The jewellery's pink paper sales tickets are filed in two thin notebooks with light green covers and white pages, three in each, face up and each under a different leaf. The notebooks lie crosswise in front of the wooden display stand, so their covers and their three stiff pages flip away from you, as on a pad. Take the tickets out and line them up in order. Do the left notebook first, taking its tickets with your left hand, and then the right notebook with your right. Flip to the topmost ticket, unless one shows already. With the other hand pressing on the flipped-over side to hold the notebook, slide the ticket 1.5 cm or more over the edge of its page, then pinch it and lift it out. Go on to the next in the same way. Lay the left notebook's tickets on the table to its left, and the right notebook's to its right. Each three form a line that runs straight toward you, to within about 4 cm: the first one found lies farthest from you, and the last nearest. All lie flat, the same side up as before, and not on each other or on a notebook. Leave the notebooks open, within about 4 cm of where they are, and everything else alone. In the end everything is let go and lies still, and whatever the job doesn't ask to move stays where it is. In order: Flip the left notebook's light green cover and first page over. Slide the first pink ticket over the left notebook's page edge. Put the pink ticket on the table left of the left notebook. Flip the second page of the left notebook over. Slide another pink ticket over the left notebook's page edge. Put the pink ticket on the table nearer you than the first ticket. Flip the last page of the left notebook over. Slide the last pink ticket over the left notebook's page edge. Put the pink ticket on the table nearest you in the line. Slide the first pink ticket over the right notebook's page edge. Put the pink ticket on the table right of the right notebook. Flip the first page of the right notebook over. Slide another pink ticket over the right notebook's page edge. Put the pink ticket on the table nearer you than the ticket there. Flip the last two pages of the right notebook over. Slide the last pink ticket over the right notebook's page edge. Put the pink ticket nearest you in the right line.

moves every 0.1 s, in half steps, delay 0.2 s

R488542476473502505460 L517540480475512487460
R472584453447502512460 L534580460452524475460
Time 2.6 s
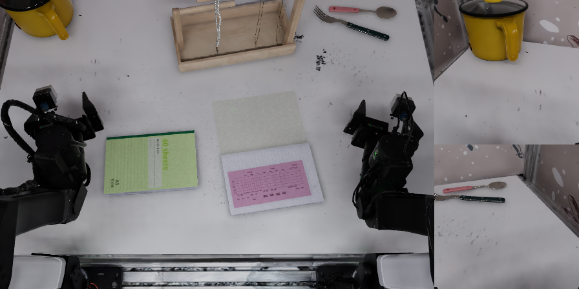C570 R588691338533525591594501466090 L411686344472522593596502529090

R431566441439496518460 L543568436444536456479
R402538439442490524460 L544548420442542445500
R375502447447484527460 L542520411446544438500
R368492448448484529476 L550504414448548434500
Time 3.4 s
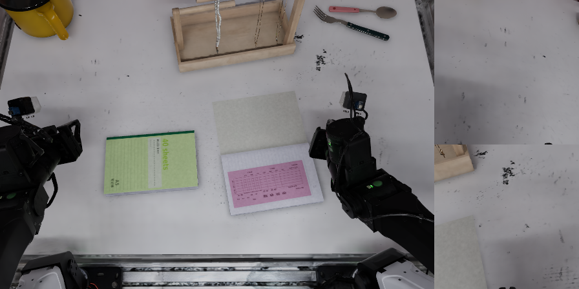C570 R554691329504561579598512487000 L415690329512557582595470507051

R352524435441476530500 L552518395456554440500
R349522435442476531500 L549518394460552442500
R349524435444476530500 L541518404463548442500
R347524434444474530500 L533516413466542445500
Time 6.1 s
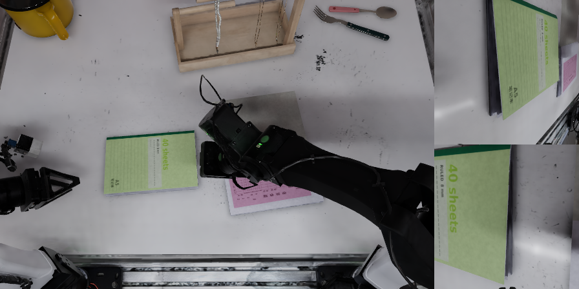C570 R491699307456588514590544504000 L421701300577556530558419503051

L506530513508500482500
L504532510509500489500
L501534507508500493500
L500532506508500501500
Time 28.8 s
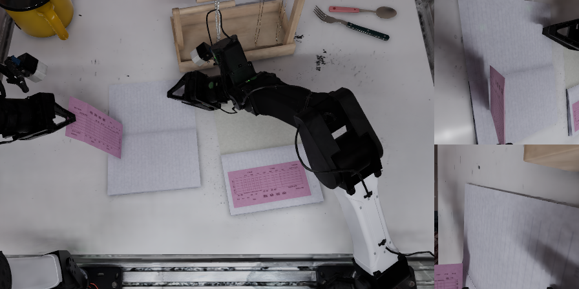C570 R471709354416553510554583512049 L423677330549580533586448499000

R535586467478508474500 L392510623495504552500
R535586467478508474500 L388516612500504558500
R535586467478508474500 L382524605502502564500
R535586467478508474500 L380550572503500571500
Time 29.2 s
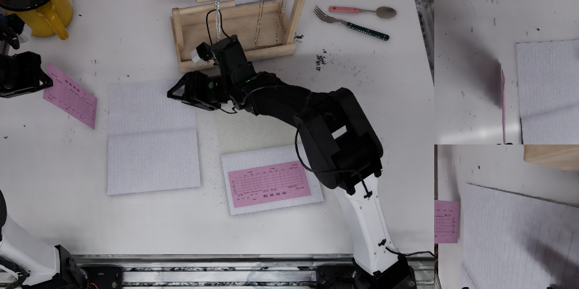C570 R471709354416553510554583512049 L408678351530590532595468500000

R535586467478508474500 L377568559504500575500
R535586467478508474500 L390598534502500564500
R535586467478508474500 L403622523499500551500
R535586467478508474500 L425626512496500535500
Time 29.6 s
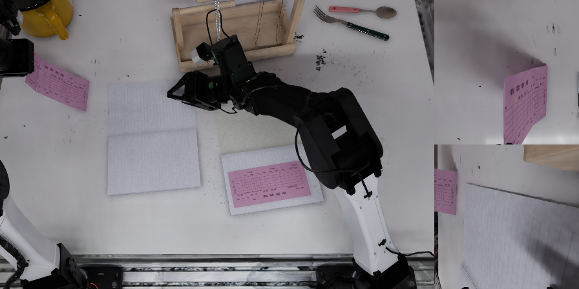C570 R471709354416553510554583512049 L394684360504594533600496499000

R535586467478508474500 L440614510497498524500
R535586467478508474500 L451580511499498517500
R535586467478508474500 L455558509499496514500
R535586467478508474500 L462536511500498513500
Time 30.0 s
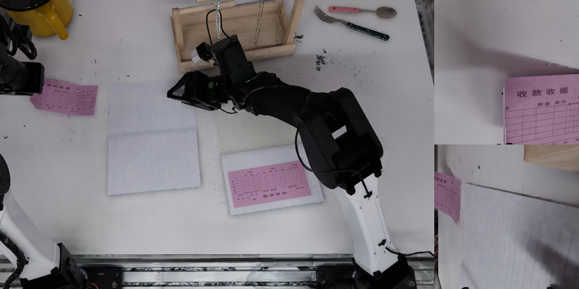C570 R471709354416553510554583512049 L388703358494596527600507497000

R535586467478508474500 L468526509500498513500
R535586467478508474500 L471522506499498511500
R535586467478508474500 L473520505498498510500
R535586467478508474500 L473518505498498510500
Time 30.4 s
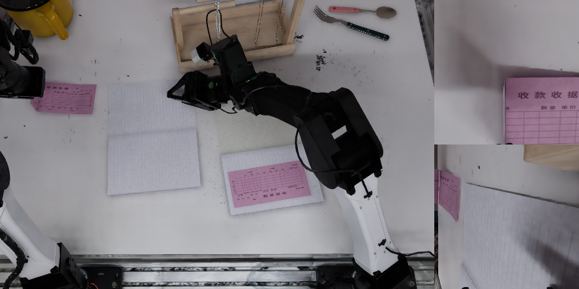C570 R471709354416553510554583512049 L387705359493596528600508497000

R535586467478508474500 L473518502498498510500
R535586467478508474500 L476516502499498508500
R535586467478508474500 L484508503500498506500
R535586467478508474500 L491504502
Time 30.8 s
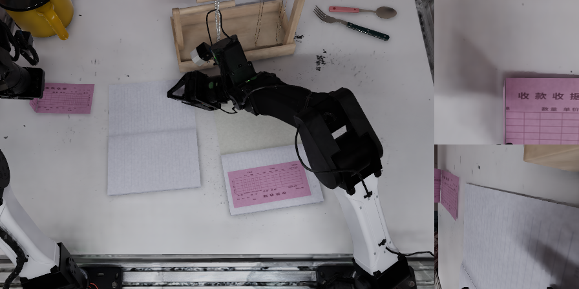C570 R471709354416553510554583512049 L384707359490596528599511497000

R535586467478508474500
R535586467478508474500
R535586467478508474500
R535586467478508474500
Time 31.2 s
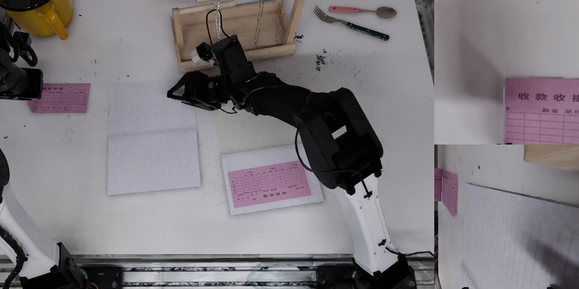C570 R471709354416553510554583512049 L383708359488595527599513498000

R535586467478508474500 L503498500500500500540
R535586467478508474500 L502498499499500498540
R535586467478508474500 L503492495499500498535
R535586467478508474500 L505484493496500498511
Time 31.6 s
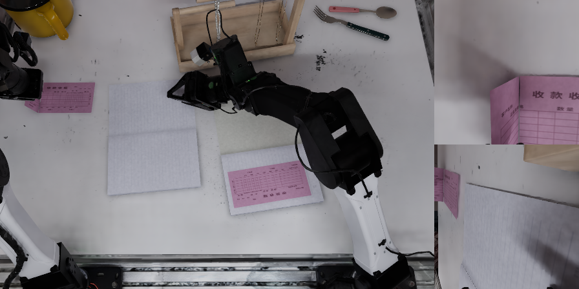C570 R471709354416553510554583512049 L383708359488595527599513498039

R535586467478508474500 L515474493499500490506
R535586467478508474500 L524462498504500483500
R535586467478508474500 L553464478510498462500
R535586467478508474500 L577466457513496444500
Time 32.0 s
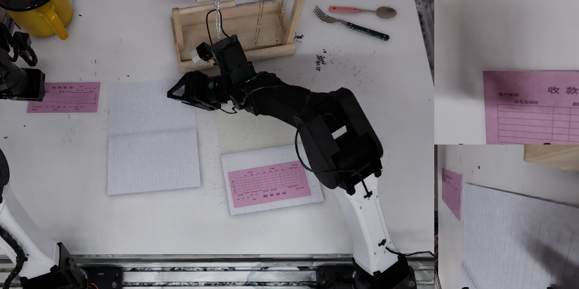C570 R471709354416553510554583512049 L384708359490596526599511497049

R535586467478508474500 L598464423514492427500
R535586467478508474500 L611460405514490419500
R535586467478508474500 L620462394515490413500
R535586467478508474500 L624462393517490409500
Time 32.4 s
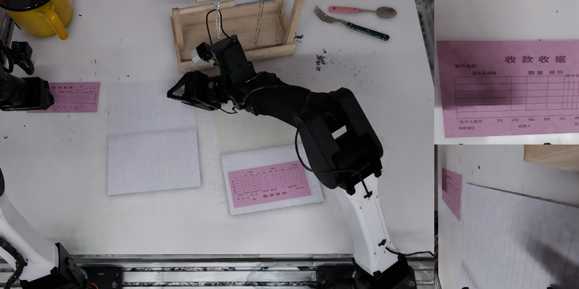C570 R471709354416553510554583512049 L393707350512595528599488500049

R535586467478508474500 L623464391518492408500
R535586467478508474500 L622464390519492409500
R535586467478508474500 L613466389519492412500
R535586467478508474500 L607470389520492419500
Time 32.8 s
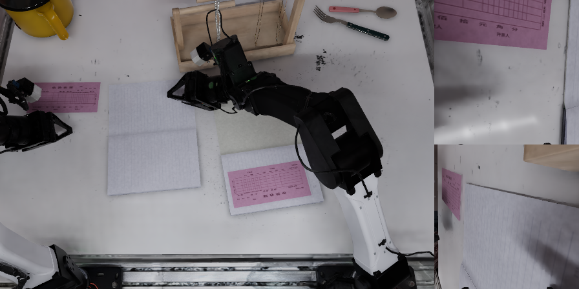C570 R471709354416553510554583512049 L409707329547582532585448506049

R535586467478508474500 L589474404518492432500
R535586467478508474500 L578476419517494443500
R535586467478508474500 L563482448514500459500
R535586467478508474500 L555490466511504470500
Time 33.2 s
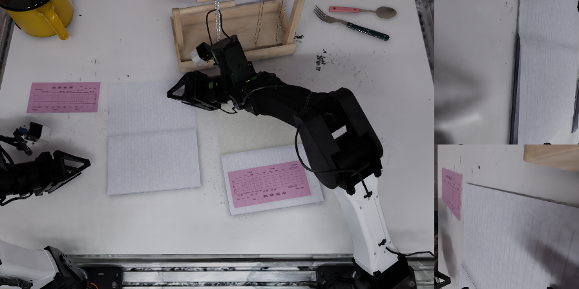C570 R471709354416553510554583512049 L423709310571560538561421510049

R535586467478508474500 L548494479507508478500
R535586467478508474500 L547498484503512482500
R535586467478508474500 L536494490504508486500
R535586467478508474500 L526488493504504489500
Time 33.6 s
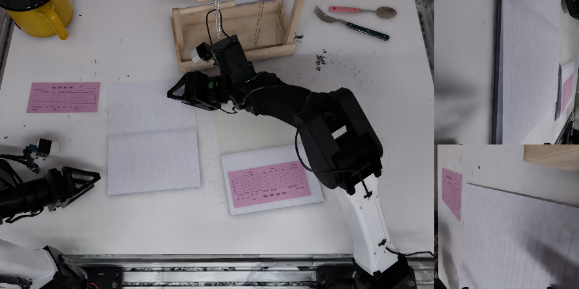C570 R471709354416553510554583512049 L431710304578550537551414507049

R535586467478508474500 L517486496502500490500
R535586467478508474500 L516486497502500490500
R535586467478508474500 L516486497502500490500
R535586467478508474500 L515486495502500490500
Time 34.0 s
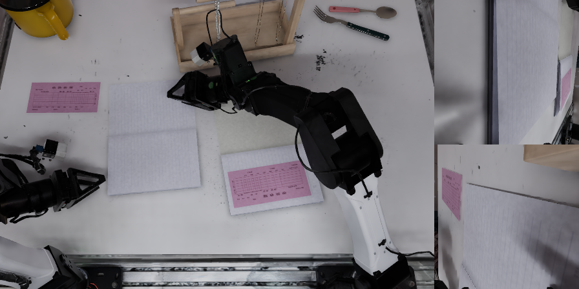C570 R471709354416553510554583512049 L432710304579549536550414506049

R535586467478508474500 L513486497501500492500
R535586467478508474500 L509488498500500494500
R535586467478508474500 L507490496
R535586467478508474500 L503494497
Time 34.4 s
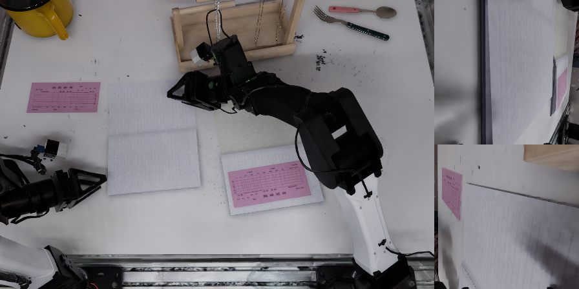C570 R471709354416553510554583512049 L434709304581546537548412505049

R535586467478508474500 L502496499
R535586467478508474500
R535586467478508474500
R535586467478508474500
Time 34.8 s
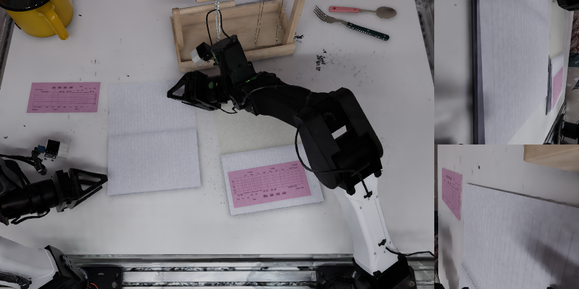C570 R471709354416553510554583512049 L434709303582545537546412505049

R535586467478508474500
R535586467478508474500
R535586467478508474500 L504502499500504500500
R535586467478508474500 L510502496500506500500
R535586467478508474500 L515502495500508500500
R535586467478508474500 L515502495500510500500
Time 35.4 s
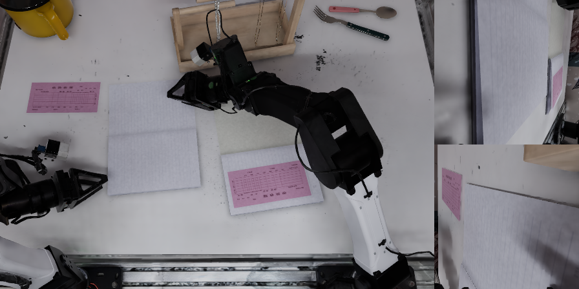C570 R471709354416553510554583512049 L435708303582545535547412504049

R535586467478508474500 L516502494500510500500
R535586467478508474500 L516502494500510500500
R535586467478508474500 L517502496498510501500
R535586467478508474500 L516502497498510501500
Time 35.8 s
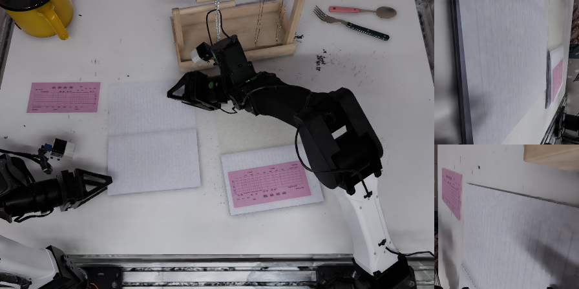C570 R471709354416553510554583512049 L438708302584545531547412501049

R535586467478508474500 L513496500498506501500
R535586467478508474500 L508490503498504501500
R535586467478508474500 L505482509
R535586467478508474500 L503478513
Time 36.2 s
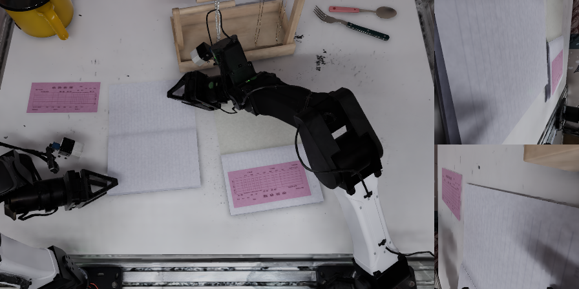C570 R471709354416553510554583512049 L441708302585545527547412498049

R535586467478508474500 L501462523
R535586467478508474500 L499448530
R535586467478508474500 L498450528
R535586467478508474500 L500458521495496497500
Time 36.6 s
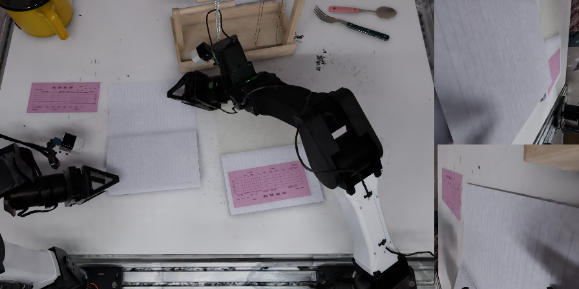C570 R471709354416553510554583512049 L442703304585546526548412497049

R535586467478508474500 L501476510493496495500
R535586467478508474500 L500486506493496495500
R535586467478508474500 L498492507495496497500
R535586467478508474500 L497494508
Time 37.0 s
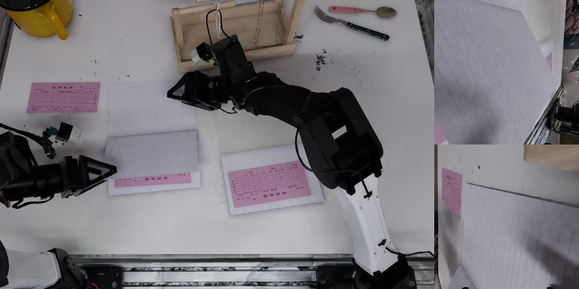C570 R471709354416553510554583512049 L442699305585545526547412498049

R535586467478508474500 L496494511
R535586467478508474500 L496494511
R535586467478508474500 L497496508
R535586467478508474500 L498498504
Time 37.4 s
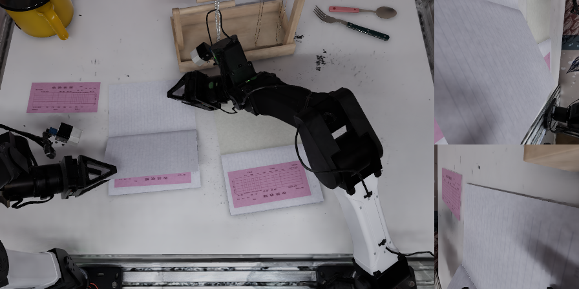C570 R471709354416553510554583512049 L442698306585545526547412500049

R535586467478508474500
R535586467478508474500
R514544485475508474500 L498502504498498501500
R492500507474508473500 L498502504497498500500
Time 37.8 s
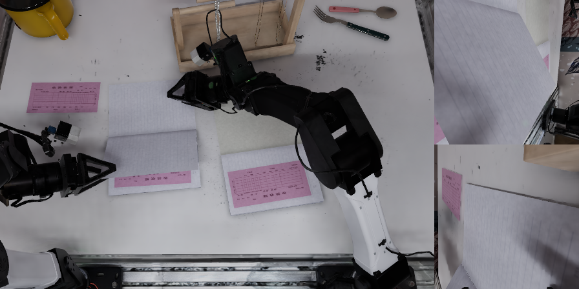C570 R471709354416553510554583512049 L442698306585545526546411500049

R492482507476506476500 L496494517490490506500
R496464495486502483500 L494484529482484510500
R523472478489498491500 L498452552492486515500
R542472475496496495500 L500430571503490519500
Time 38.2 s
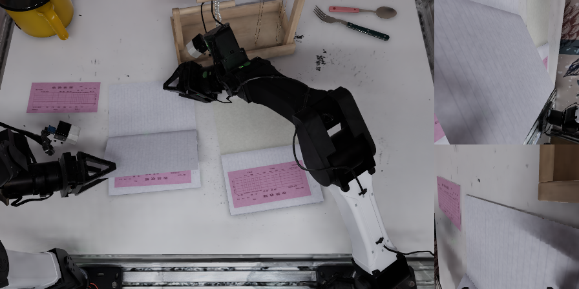C570 R469706358420559509559580506049 L442697307585546527546411505049

R575464477501496502500 L494428603506494516500
R605456478502496506500 L485440629506494513500
R611448491504498507500 L477474644501494510500
R599446499508500509500 L477506644499496508500
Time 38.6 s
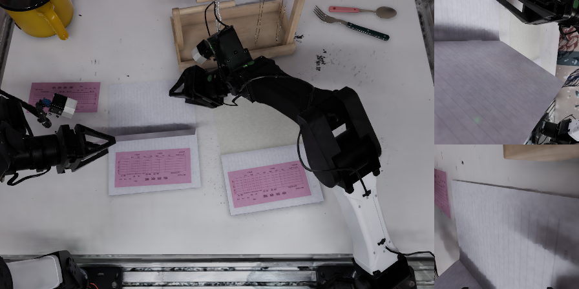C570 R476708353422562504563578501049 L443684319582549530551414503049

R564454492507498508500 L477534626499496511500
R541464483504496505500 L476548613502494514500
R513466484504494505500 L486550557501494520500
R505468485504494505500 L495550512501494526500
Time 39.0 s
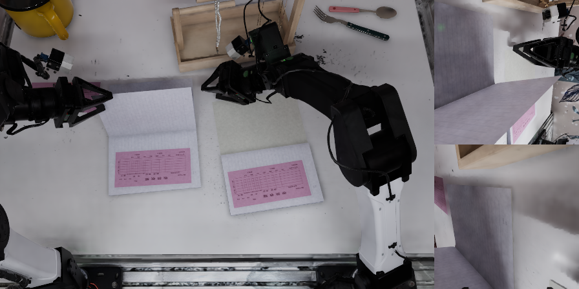C570 R492705355421561507561579498049 L440682341581550531552415504049

R503468485503496503500 L505546451499490535500
R504470486 L509542410497486542500
R504470486 L520532398500478552500
R504470486 L526528411506470559500
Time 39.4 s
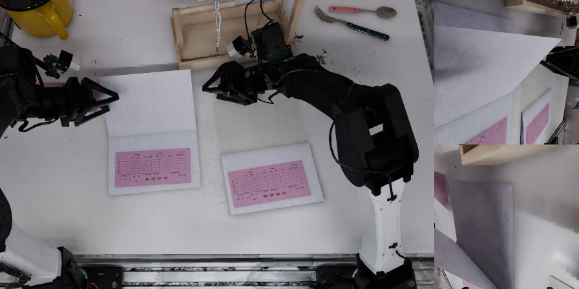C570 R493704355420560506560580500049 L442689339575558530559420508049

R502472487 L556542436508472559500
R502482493 L575552459510472557500
R502496496 L598560484509478553500
R500506497 L608562499509480550500
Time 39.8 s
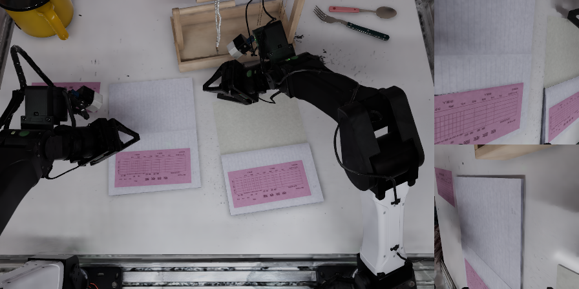C570 R493701354420559506559581501049 L454692319559575531576436509049

R500508497 L606558522509482545500
R500506500 L606552538510484539500
R501506502 L591530556515484527500
R501506502 L578520560517486520500
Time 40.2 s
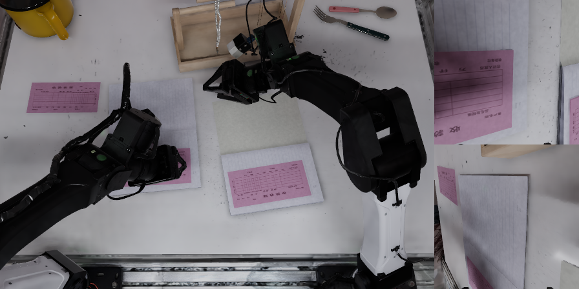C570 R493700353419559506559581502049 L476704309541588524590457505049

R501506502 L552512551517488514500
R500506500 L537510542515492511500
R500506500 L515506532512492508500
R500506500 L502504530511492506500
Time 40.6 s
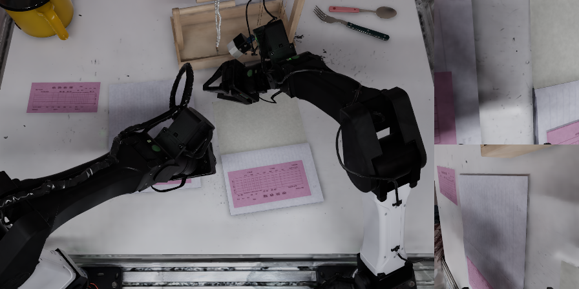C570 R493700353419559506559581502049 L490707314532591526594465505049

R500506500 L495504525511492506500
R500506500 L494506524511494506500
R500504500 L494506524511494506500
R500504503 L494506521511494506500
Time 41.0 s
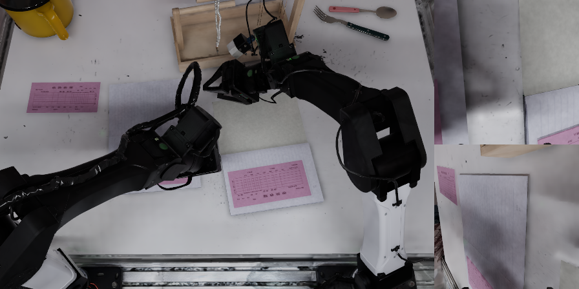C570 R493700353419559506559581502049 L491707315532591527594465506049

L496504520510494505500
L500500516507496502500
L502498511
L502498506
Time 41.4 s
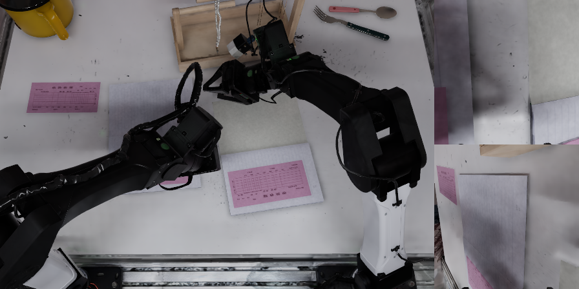C570 R493700353419559506559581502049 L490708317529591530594468507049

hold
hold
hold
hold
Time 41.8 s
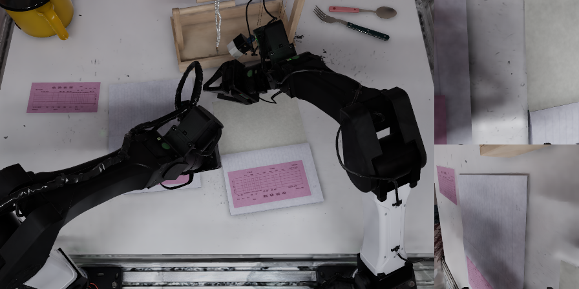C570 R493700353419559506559581501049 L490708318529590532594468507049

hold
hold
R498496501
R500496503
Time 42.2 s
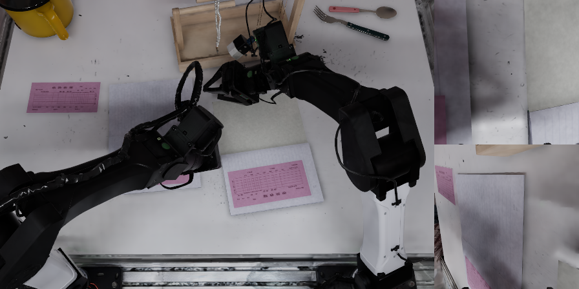C570 R493701353420559505559580501049 L490708318529590532594468507049

R481502506502504496500 L501504492502500499500
R465508512500508494500 L501508483
R431514509501508492500 L500520482
R402518500501504492500 L495526485502500499500
R397514497502500493500 L488526489
R406510502505500496500 L484526487501500502500
R444514509506502498500 L487520491
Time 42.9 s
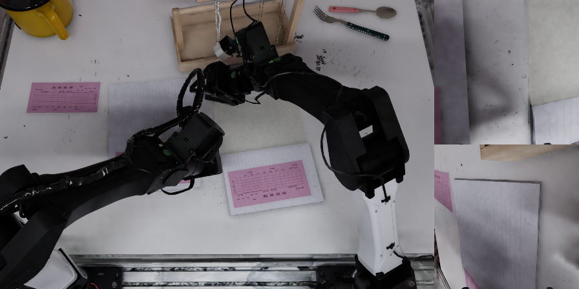C570 R480704353422562505562578502049 L490711315530590531594467506049

R471524512504504499500 L490510495
R489530512506506500500 L490508495
R492532512508504503500 L490508495
R503548497507504502500 L489508494
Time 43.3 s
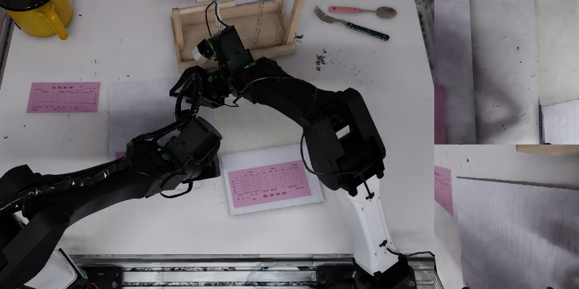C570 R474707353422562505563578504049 L490712315530590532594466506049

R514572480500502497500 L489508494
R521576472495502494500 L489508494
R530588464487504488500 L491508492
R532588464481506482500 L489508491
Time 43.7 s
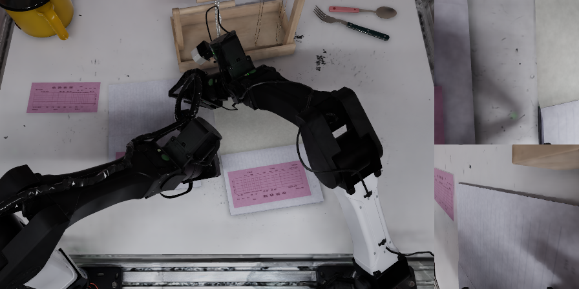C570 R472709354418556509557582510049 L490712315530589533594466506049

R534588466479508479500 L489508491
R534586466478508477500 L489508491
R535588464476508476500 L491508489495500504500
R535588464475508474500 L489508491495500504500
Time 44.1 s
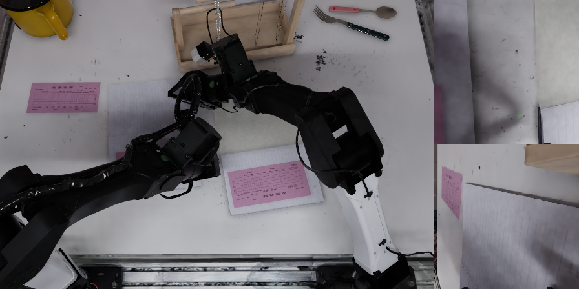C570 R472709354416553510554583513049 L490712315531589533594465506049

R535588464475508474500 L491508492495500504500
R535588464475508474500 L492508491495500504500
R534588466475508474500 L492508491495500504500
R534588466475508474500 L493506492
R534588466475508474500 L485508497
R534586466476508476500 L476510500497504503500
R534586466476508476500 L462510496
R534588466476508476500 L451510495497504503500
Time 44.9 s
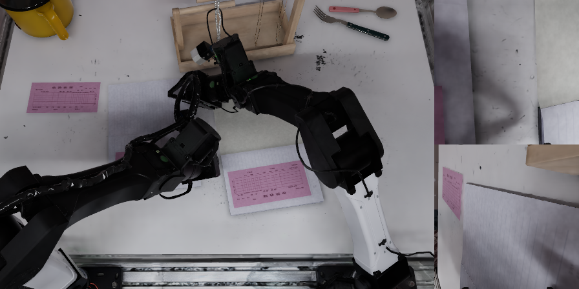C570 R472709354416553510554583513049 L490712315531589534594465505049

R535588464475508474500 L444510493495502504500
R535588464475508474500 L444510493497502505500
R535588464475508474500 L447510493497502505500
R535588464475508474500 L449510493497500505500
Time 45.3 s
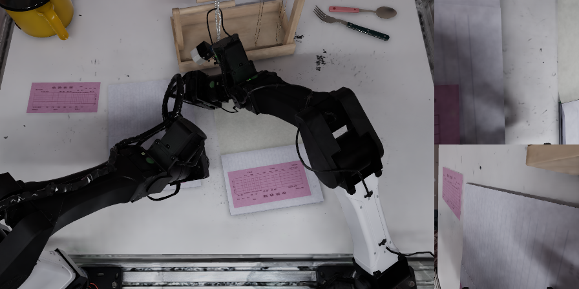C570 R472709354416553510554583513049 L484712315532589533593465505049

R535588464475508474500 L459512493494500505500
R534588466475508474500 L470514489492500507500
R534588466475508474500 L480498486489500509500
R534588466476508476500 L483482480488500510500
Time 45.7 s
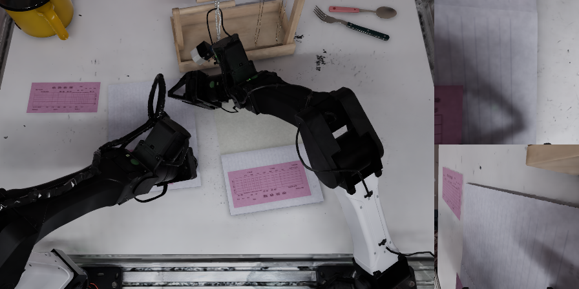C570 R472709354416553510554583513049 L477712314531589533593465506049

R534588466476508476500 L495452488493508498500
R534588466476508476500 L515424505504514480500
R535588464475508474500 L502416506510524457500
R535588464475508474500 L485418505511532440500
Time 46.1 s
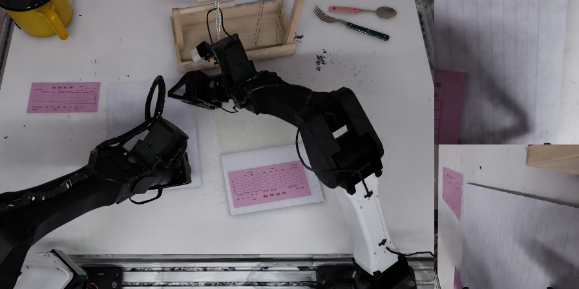C570 R472709354416553510554583513049 L473712309527593524595471508049

R535588464475508474500 L438432490512532429500
R535588464475508474500 L414438479514534424500
R535588464475508474500 L398436483523530422500
R535588464475508474500 L395430488532528424500
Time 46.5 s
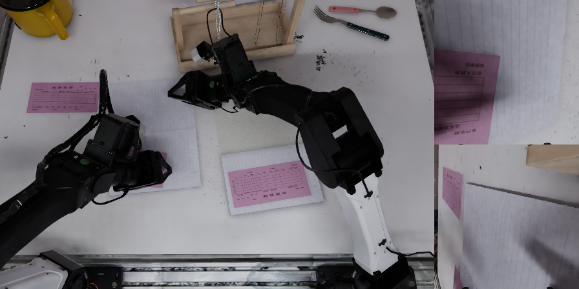C570 R472709354416553510554583513049 L459706306550584522585447508049

R534588466475508474500 L395446504535520433500
R534588466475508474500 L393462513533514440500
R534588466476508476500 L407472530532508451500
R534588466476508476500 L415482536533504461500
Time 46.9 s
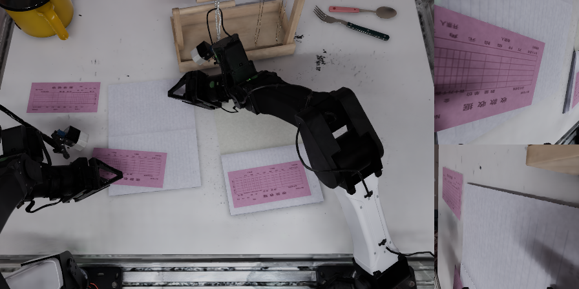C570 R472709354416553510554583513049 L439704304571566524566425512049

R534588466476508476500 L441486533530502474500
R535588464475508474500 L454488532525500483500
R535588464475508474500 L470484529525498492500
R535588464475508474500 L479482528521498497500
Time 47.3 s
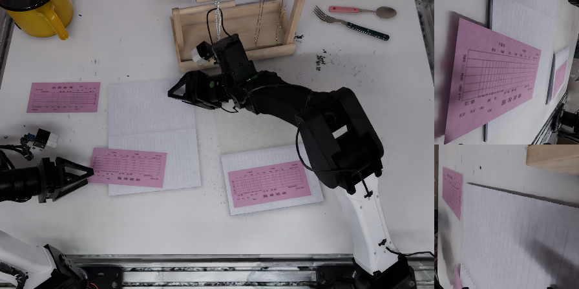C570 R472709354416553510554583513049 L427706305583550526549413510049

R535588464475508474500 L487482527520498499500
R535588464475508474500 L487484527517496498500
R535588464475508474500 L487484527516496500500
R534588466475508474500 L485484529516496500500
